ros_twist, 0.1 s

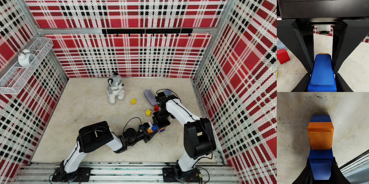R 252 -185 89, -13 22 -97, -90 -43 2, 31. L 244 -169 69, 45 -89 -9, -89 -45 0, 45. Camera -119 -73 887, 63 1 -78, 0 -100 -1

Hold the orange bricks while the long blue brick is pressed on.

right_twist: {linear: {x: 0.000, y: -0.001, z: 0.005}, angular: {x: 0.04, y: 0.01, z: 0.00}}
right_gripper: {position: 0.000}
left_twist: {linear: {x: 0.002, y: 0.009, z: -0.044}, angular: {x: 0.14, y: 0.06, z: 0.02}}
left_gripper: {position: 0.066}
